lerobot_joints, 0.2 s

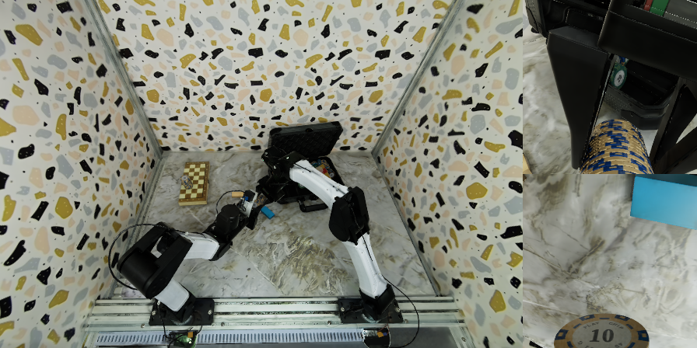R joints 37 134 124 -67 -25 81, 371 50 123, -6 46 -89, -68 -67 -30, 39. L joints -34 90 26 47 -1 0, 342 73 132, 80 -53 -28, -55 -83 -1, 39. Camera -136 69 877, 65 -2 -76, -1 -100 2
{"right_j1.pos": 36.9, "right_j2.pos": 133.6, "right_j3.pos": 124.0, "right_j4.pos": -66.8, "right_j5.pos": -25.1, "right_j6.pos": 81.5, "right_grip.pos": 40, "left_j1.pos": -33.9, "left_j2.pos": 90.4, "left_j3.pos": 25.8, "left_j4.pos": 47.5, "left_j5.pos": -0.8, "left_j6.pos": 0.0, "left_grip.pos": 40}

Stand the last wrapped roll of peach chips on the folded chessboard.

{"right_j1.pos": 36.9, "right_j2.pos": 133.6, "right_j3.pos": 124.0, "right_j4.pos": -66.8, "right_j5.pos": -25.1, "right_j6.pos": 81.5, "right_grip.pos": 32, "left_j1.pos": -33.9, "left_j2.pos": 90.4, "left_j3.pos": 25.8, "left_j4.pos": 47.5, "left_j5.pos": -0.8, "left_j6.pos": 0.0, "left_grip.pos": 31}
